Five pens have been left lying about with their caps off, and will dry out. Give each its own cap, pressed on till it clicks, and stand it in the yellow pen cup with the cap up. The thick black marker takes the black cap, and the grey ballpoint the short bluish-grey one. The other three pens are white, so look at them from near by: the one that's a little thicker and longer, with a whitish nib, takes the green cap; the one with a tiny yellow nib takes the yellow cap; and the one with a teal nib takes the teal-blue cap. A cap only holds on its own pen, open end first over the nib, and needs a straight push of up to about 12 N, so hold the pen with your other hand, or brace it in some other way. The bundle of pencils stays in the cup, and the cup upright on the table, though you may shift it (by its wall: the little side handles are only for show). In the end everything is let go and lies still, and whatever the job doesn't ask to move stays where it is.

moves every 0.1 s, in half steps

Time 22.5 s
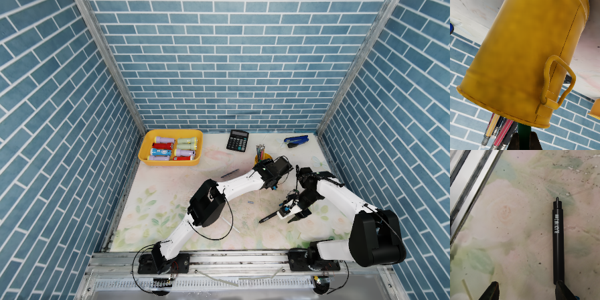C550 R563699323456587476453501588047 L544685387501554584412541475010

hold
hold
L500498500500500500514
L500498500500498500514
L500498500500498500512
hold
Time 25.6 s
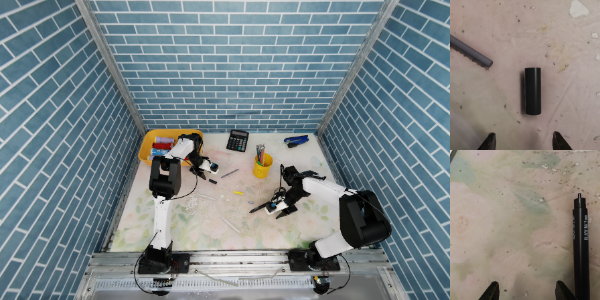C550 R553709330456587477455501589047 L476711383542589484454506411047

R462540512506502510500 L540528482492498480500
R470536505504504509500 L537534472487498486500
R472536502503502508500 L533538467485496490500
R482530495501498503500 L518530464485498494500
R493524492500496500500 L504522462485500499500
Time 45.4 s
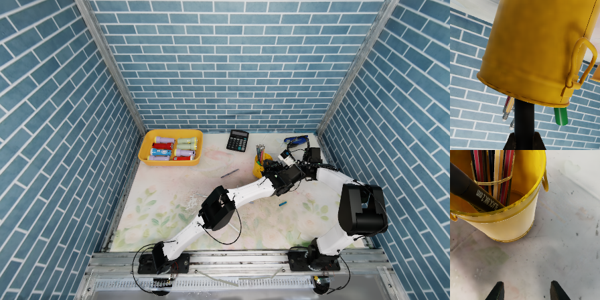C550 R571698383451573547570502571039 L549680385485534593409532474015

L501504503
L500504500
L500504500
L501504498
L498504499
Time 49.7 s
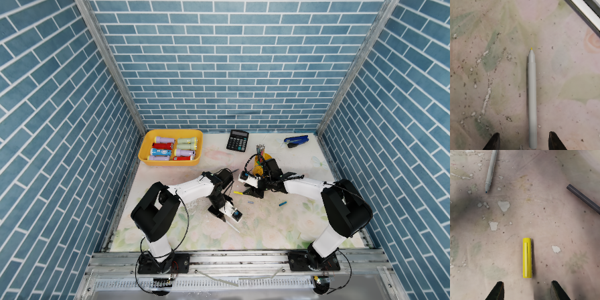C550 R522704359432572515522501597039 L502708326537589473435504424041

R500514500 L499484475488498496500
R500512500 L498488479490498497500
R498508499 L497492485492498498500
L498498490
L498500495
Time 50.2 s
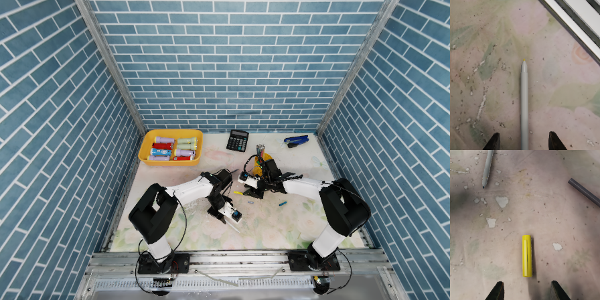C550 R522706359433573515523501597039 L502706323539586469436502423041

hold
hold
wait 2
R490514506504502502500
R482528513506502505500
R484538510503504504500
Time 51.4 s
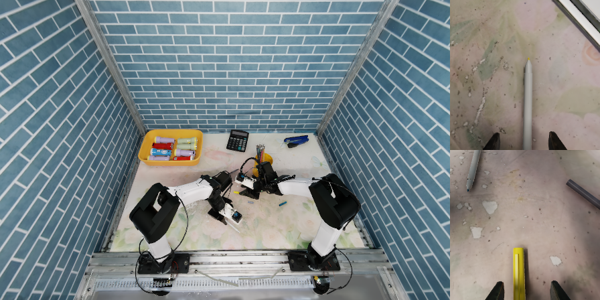C550 R519712362432571518525499597039 L503711323541586471438503422041

R503528495 L517556497
R504532493497502496500 L513546496501502503500
R505530487497498496500 L509532500501504503500
R506526480495496497500 L504524497501506503500
R507520481495496497500 L502518496501506503500
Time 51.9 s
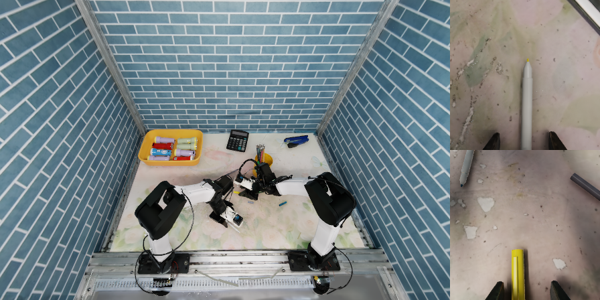C550 R518715362433572518525500597039 L503716322541586470438502422041

R508516484496496498500 L502516496501506503500
R508516484 L502516496501506503500
R506514483 L502516496
R506514483 L502516496
R507512486 L502516496
R503508490 L503514499
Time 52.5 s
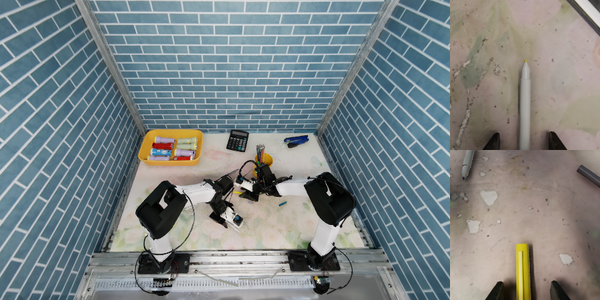C550 R519716361433573517524500597039 L503716322540586469437501422041

R501504494 L502510501
R503504495 L502510501
R503504495 L502510501
R504504497 L502510501
R504504497 L502510501
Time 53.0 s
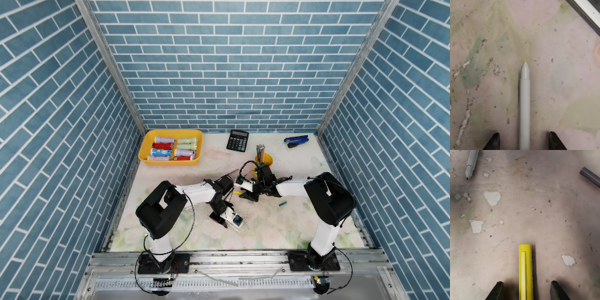C550 R518716361432572516523500597039 L503716322540586469437502422041

R504504497 L502510501
R504504497 L502510501
R504504497 L502510501
R504504497 L502510501
R504504497 L502510501
R504504497 L502510501
R502504496 L502510501
R502504496 L502510501
R502504496 L502510501
R504504497 L502510501
R502504496 L502510501
R502502496 L502510501
L502510501
L502510501501502503460
L502510501501502503460
L501510503504502502482
L499510502503502504494
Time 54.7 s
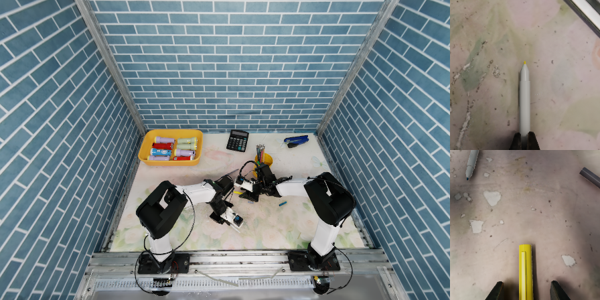C550 R518716361432572516523500597039 L504716322541586469437502423007

L499510502503502504494
L499510502503500504494
L489498490495498509494
L480488478488496514494
L477460484481486519494
L477434493476476521494
R502502501498500499461 L487400529473458518494
R502502501498500499461 L490380558469442516494
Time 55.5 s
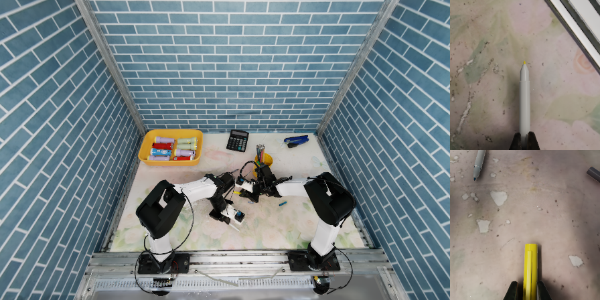C550 R518716359431571513522503598012 L502709323536586465445489417007

R506494505503500495484 L484374593464424513494
R508488502502500492492 L478378608461416511494
R509460509518496491492 L472400607461418507494
R510432521533492492492 L469416601464424504494
R510390534564484494492 L476438573471442499494
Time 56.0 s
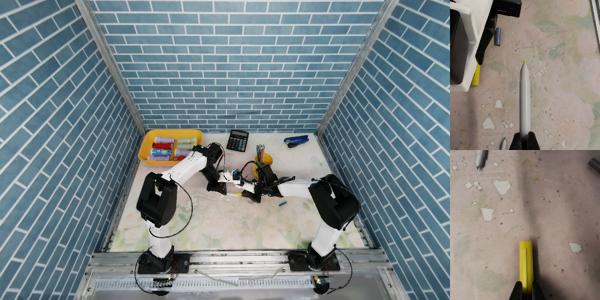C550 R521714358436575515520498598009 L499690349549584475490477403007

R505352543590478499492 L486454554479456496494
R512334533610476500492 L497476514483472498494
R516330522619476500492 L505488491485484499494
R515354506610482500492 L506490488488490496494
R513370502600486502492 L503490490490492497494
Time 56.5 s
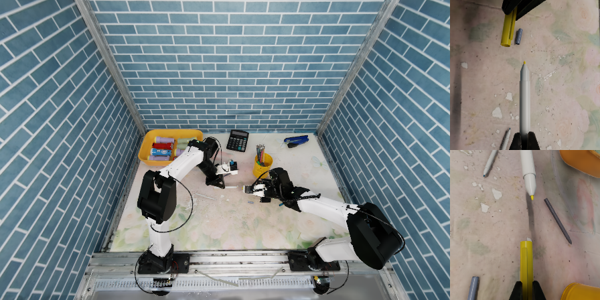C550 R529695355436563543506448585009 L497687353551583477503471404007

R500398500580492505492 L502490492493494496494
R491416500563494508492 L504490493493496496494
R477434502546494510492 L504490493493496496494
R470446505533494510492 L502490492493496496494
R471442512527496514492 L501490494495496497494
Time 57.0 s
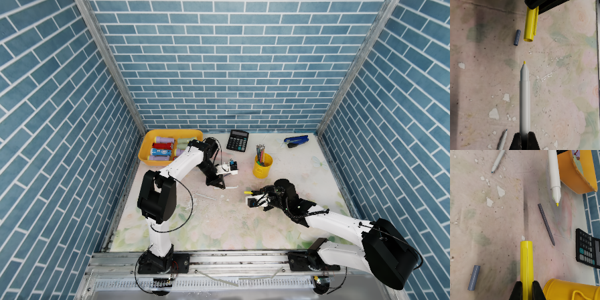C550 R530693349436557552498432573009 L498687352552582476504469405007

R475438519526498515492 L500492496
R477436522524498515492 L501494498
R477436522523498516492 L500494500
R477436522523498516492 L500496500
R477436522521498515492 L499496502
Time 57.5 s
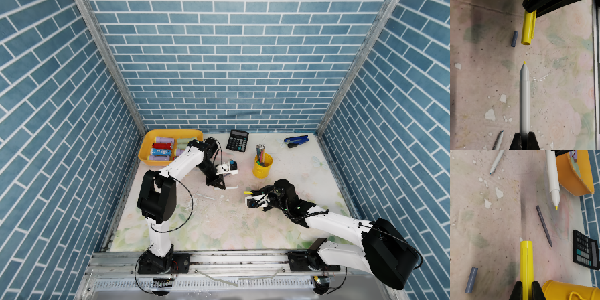C550 R529692349435555553499430571009 L498687351553581474505467406007

R479442519520498514492 L499496502
R483448516516498513492 L499496502
R486456515515500510492 L499496502
R490468511510500507492 L500496500
R495482506504500505492 L499496502
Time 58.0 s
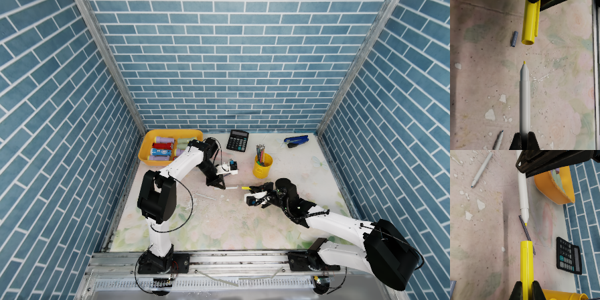C550 R527686351432547556502424565009 L498687351553581474505467406007

R499496502 L502496501
hold
hold
R503504499 L499496502
L499496502
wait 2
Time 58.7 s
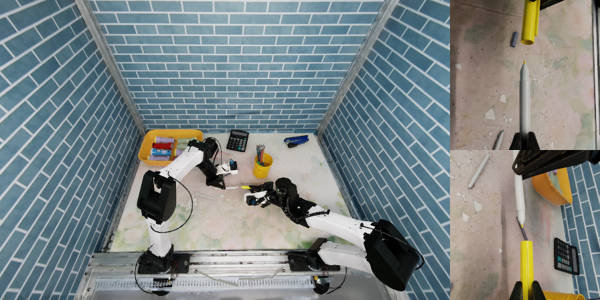C550 R526685352432546557503424565009 L498686351553581475505467406007

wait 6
R499504497
R497506496 L503500499
R496508495496498498492 L506500496500502500494
R489508490496496498492 L512500490500506500494
R483508485496492498492 L516500486500508500494
R480506483498492499492 L519500485500508500494
R481506484498492499492 L515500488500506500494
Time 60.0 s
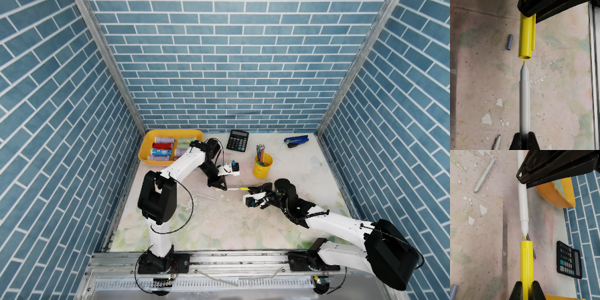C550 R525686350431547555501424565009 L500686350552581474503467405007

R488506489 L510500494
R492506494 L506500496
R495506497 L504500497
R495506497 L504500497
R493506496 L504500497
R495506497 L504500497
R495506497
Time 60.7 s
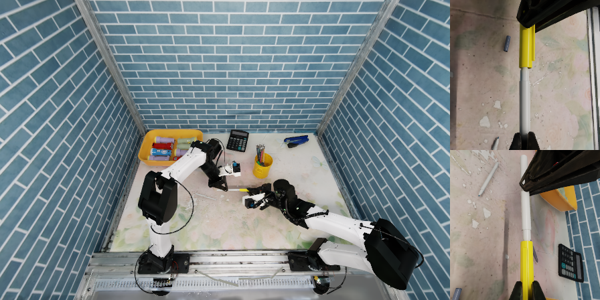C550 R524686349430547553499425566009 L501686349552581473501467405007

R496502498
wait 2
R496498498 L504500500
R495496497 L505500498501502498494
R495496497 L505500498
R498496499 L504500500
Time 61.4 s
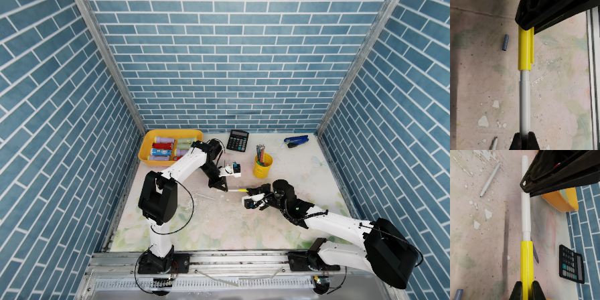C550 R523686349430547553499425566009 L501686348551581472501467406007

L504498500
L506498501
L506498501
L504498502
L504498500
L504498500
L504498502
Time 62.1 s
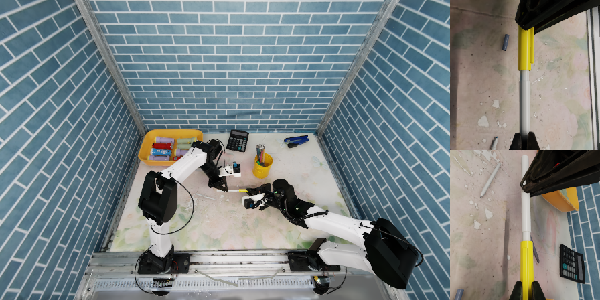C550 R523686349430548553499425566009 L501686348551581472501467406007

L504498500
L504498500
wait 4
R496498500 L506498501
R491500500503500499492 L509498500499500502494
R471480487505488507492 L534484504504502488494
R451462477508476515492 L562472507507506474494
R435444464511466523492 L583458509509510460494
R423428454511456531492 L597446512511512447494
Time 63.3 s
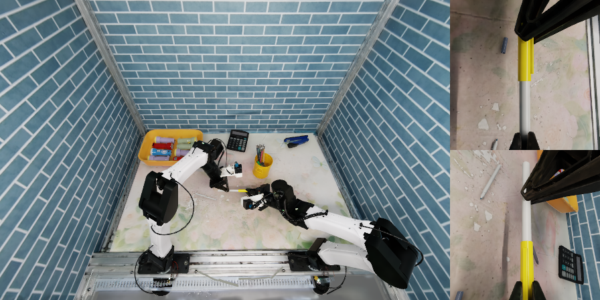C550 R522686348430548553498424565009 L502686348551582473500468405007

R423428456511458531492 L596446511510510449494
R425428457512458529492 L595446513510510449494
R425428457512458529492 L595446513510510449494
R425428457512458529492 L595446513510510449494
R425428457512458529492 L595446513510510449494
R425428457512458529492 L595446513510510449494
R468470484505482512492 L541478508505504478494
R511512510498506495492 L485508503496496507494
R509512509499504497492 L487506503496496507494
R505510507 L490506502497496505494
R505510507 L491506504
R506510505 L491506504
R505510507 L493506505
R504510505 L493506505
R504508505 L493506505
R504508505 L494504504
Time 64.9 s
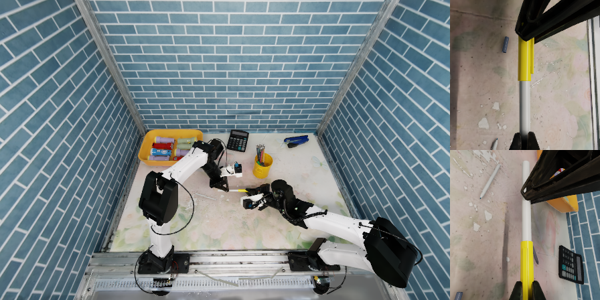C550 R522686348430548553499424566009 L502686348551582473501468405007

R505508503 L494504504
R504508500 L495504502
R504506500 L495504502
R504506497 L496504500
R504508497 L496504500
R504508497 L496504498
R504506497 L496504498
R504506497 L498504499
R504506497 L498504499
R503506499 L496504498
R503506499 L497504501
R503506499 L497504501
R503506499 L498504499
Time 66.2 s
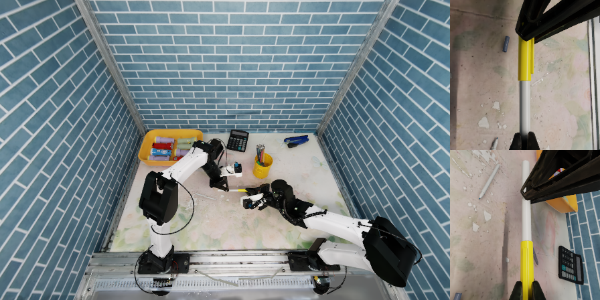C550 R522686349430547553499424565009 L502686348550582473501468405007

R503506499 L498504499
R503506499
R503504499 L498502499
R503504499 L498502499
R503504499 L497502501499500502527
R503504499 L497502501499500502527
L498502499499500502520
R498490504
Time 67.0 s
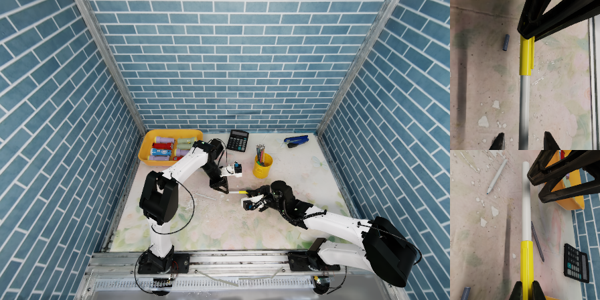C550 R523689348431550552497426567009 L501686348550582473502467405033

R495484506
R495484506
R495486506 L482486491498508499500
R495486506 L464470482496516498500
R495486506 L440464499505520498500
R495486504 L422464516515520497500
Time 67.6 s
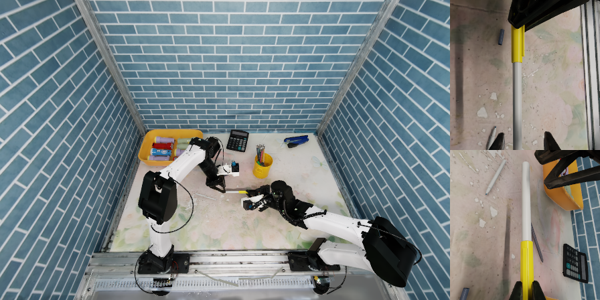C550 R523688348431550553497425567009 L496683349548582471498468405033

R517504515506508485492 L409490550534524495500
R540520527508516466492 L404510574551528492500
R560516542516522447492 L408542574560534493500
R575510552518524435492 L414572564562540493500
R591476564525528421492 L426594534553542498507
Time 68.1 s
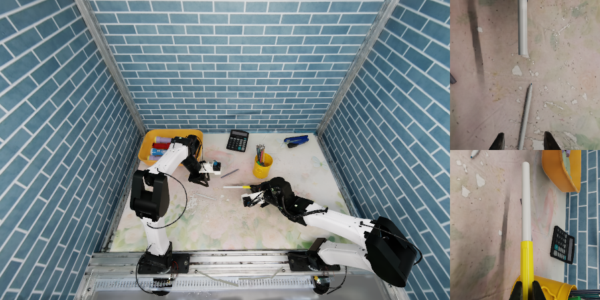C550 R529687355447556564488420559009 L477691359548586483486488402035

R604448573528530411492 L440598521550542499507
R620418568528532402492 L461580498533532497500
R635406558525534394492 L477558479517522493500
R645398536516536389492 L490526488514514491500
R650392518511536387492 L496506495513508493500
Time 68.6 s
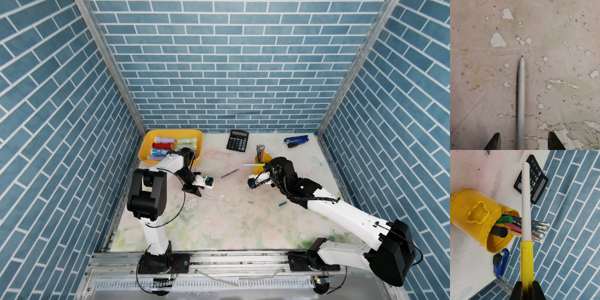C550 R547663370492553584458422546009 L470707356546587483472497404040

R642386503505536394492 L501494503513506493500
R633382494502534404492 L502490501510504494500
R602412494497528422492 L501490498507502495500
R578442497492524437492 L502490496505502494500
R544502507481516450492 L502490496505502496500
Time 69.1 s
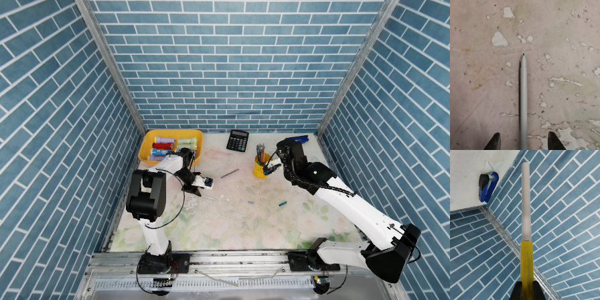C550 R564640373528543586437440550009 L470707357546587486470500405040

R521542515474510458492 L503492499
R507572517470506462492 L503496499
R503582517470504467492
R493568514479502480492
R487556512484500492492
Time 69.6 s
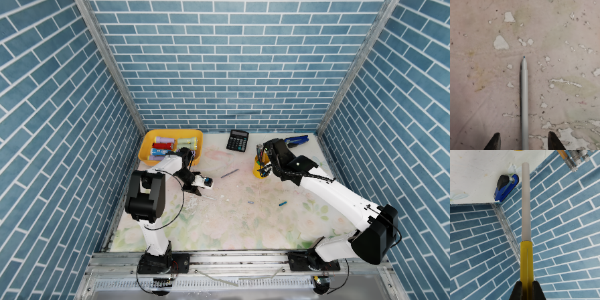C550 R563652378537549579430458558009 L470706357548587487469502405040

R494534504490500497492
R496522500494500499492
R499514497
R500514496
R500514496
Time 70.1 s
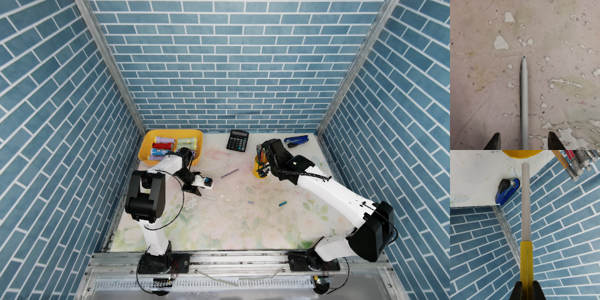C550 R562654379537550578430460559009 L470706357548587486469502405040

R500514496495500497492
R502514496495500497492
R503514495495500497492
R503510495495500497492
R503510495
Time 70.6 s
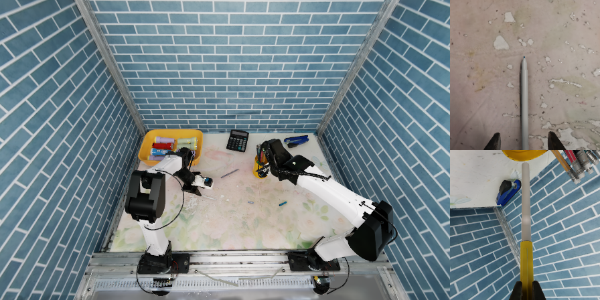C550 R562655379537551578430461560009 L470706357548587486469502405040

R502508496
R501506498
hold
hold
hold
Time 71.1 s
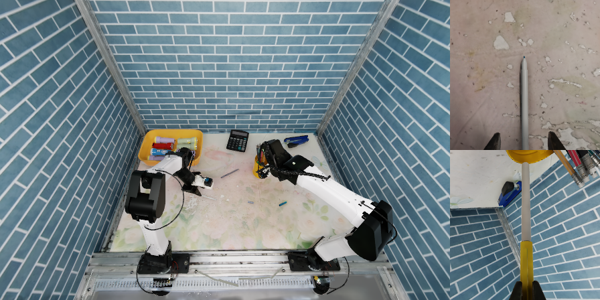C550 R562656378538552577430462560009 L470706357548587487469502405040

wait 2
R496502507
R493506514499500497492
R489518521496502495492
R488522528494502495492
R485530537492502494492
R483536543492502494492
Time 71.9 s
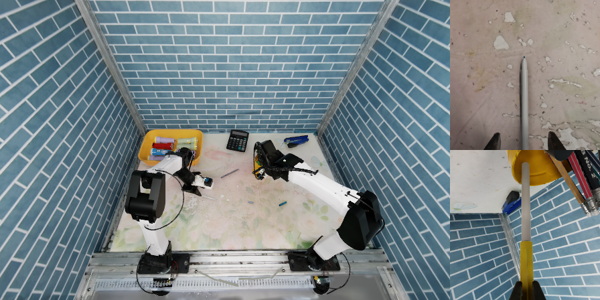C550 R560665382541555572428471563009 L470706357548587487469502405040

R483552547488504492492
R479566550486502488492
R480566548488502489492
R484562544487502491492
R487540534492502494492
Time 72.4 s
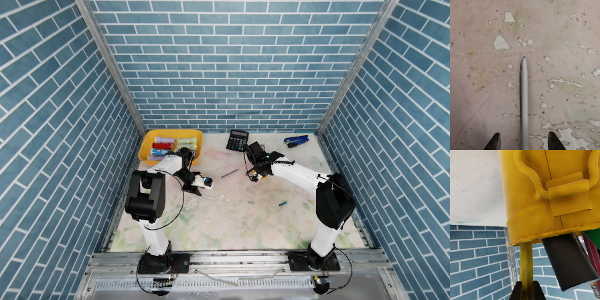C550 R557682389548561563427487567009 L470706357548587487469502405040

R487522525497500496492
R490502515
R494490512
R495488511
R495488511
R495490511
R495490511
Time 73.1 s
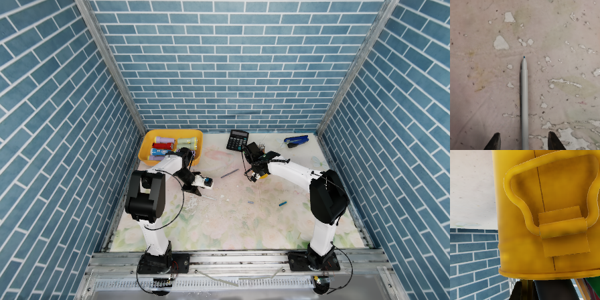C550 R556685391549561562427489568009 L470706357548587486469502405040

R495490509
R497490505
R499494502
hold
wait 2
R502498501498500499515
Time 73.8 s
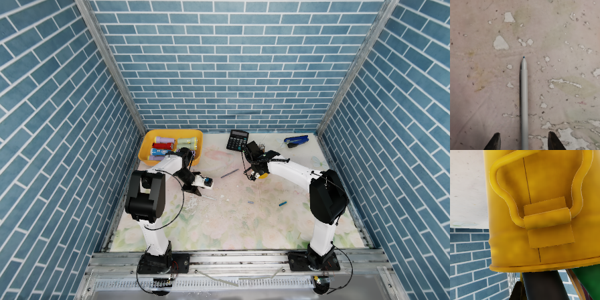C550 R556684392548561563427488567010 L470706357548587486469502405040

R502498501498500499515
R500498500498500499512
R502504496
R502506496
R502504496
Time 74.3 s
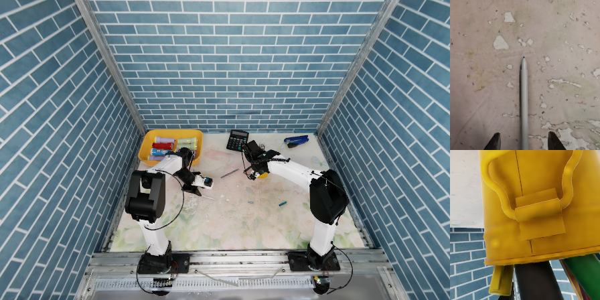C550 R555684392548560564427487567022 L470706357548587486469502405040

R507500486497504496500
R512494472496508495500
R500488460491506500500
R484482452488504505500
R480484438481502515500
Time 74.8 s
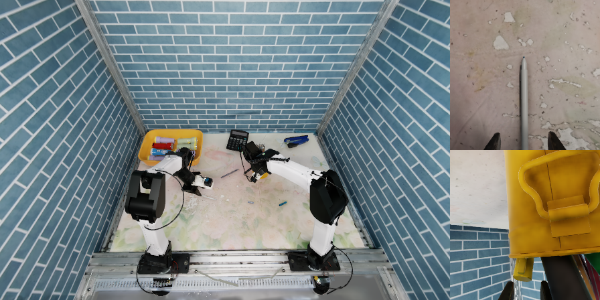C550 R556683388551562559428492569022 L470706357548587486469502405040

R486490423473500522500
R518506404460502529518
R543508390454504537518
R569526365445508542510
R589544348435510543500
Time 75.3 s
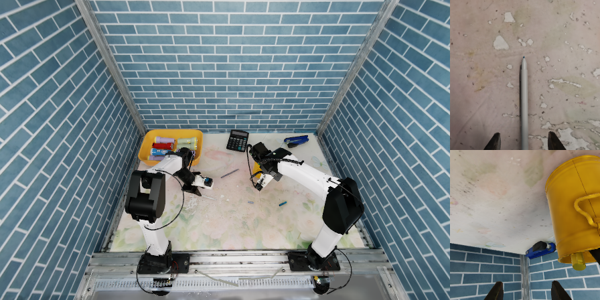C550 R562684371539583541431497572040 L470706357548587486469502405040

R573558335431510552500
R547560329432510562500
R508562349436514577500
R481564371437518589500
R468566434447528599500
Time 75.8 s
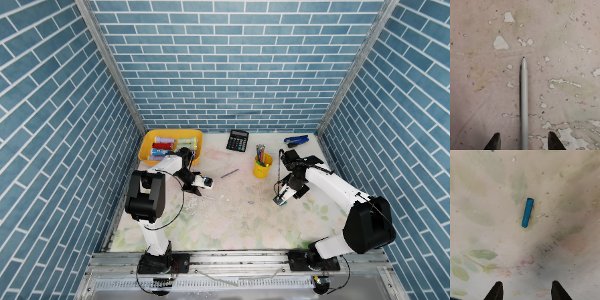C550 R575695347507600502443502582041 L470706357548587486469502405040

R466564483461536603500
R476560517471540595500
R485556528481542585500
R485546521490532564500 L508522511504498497500
R484538514495526549500 L517546520508496497500
